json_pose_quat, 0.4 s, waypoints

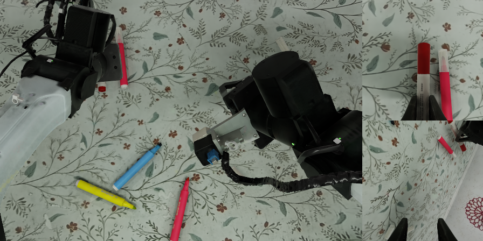R 339 -125 143, 55 32 -77, 68 36 64, 35. L 496 93 42, 53 -8 -84, -9 -100 4, 15. Camera 154 -6 750, 26 -5 -97, -17 -99 0
{"right": {"position": [0.339, -0.125, 0.143], "rotation": [0.162, 0.481, 0.809, 0.297], "gripper": 0.035}, "left": {"position": [0.496, 0.093, 0.042], "rotation": [0.031, 0.959, -0.037, 0.278], "gripper": 0.015}}

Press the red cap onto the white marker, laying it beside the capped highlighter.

{"right": {"position": [0.346, -0.143, 0.136], "rotation": [0.155, 0.517, 0.803, 0.253], "gripper": 0.036}, "left": {"position": [0.501, 0.098, 0.020], "rotation": [0.006, 0.961, -0.020, 0.275], "gripper": 0.000}}
